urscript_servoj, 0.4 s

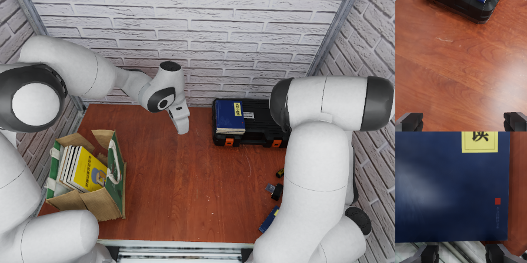R joints 16 31 -49 -170 120 158 -152, 63 -494 19, -5 -6 -100, 73 -68 0, 43. L joints 15 21 -43 -123 21 137 68, 502 41 185, 0 0 -100, -90 -43 0, 76. Camera -115 -40 891, 63 -1 -78, 1 -100 3
servoj([0.2840, 0.5412, -0.8466, -2.9742, 2.0953, 2.7660, -2.6540]) # right
rq_move(115) # right
servoj([0.2556, 0.3645, -0.7521, -2.1432, 0.3608, 2.3831, 1.1849]) # left
rq_move(5) # left

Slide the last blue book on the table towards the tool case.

servoj([0.3134, 0.6271, -0.8331, -2.9563, 2.1399, 2.7250, -2.6537]) # right
rq_move(107) # right
rq_move(1) # left
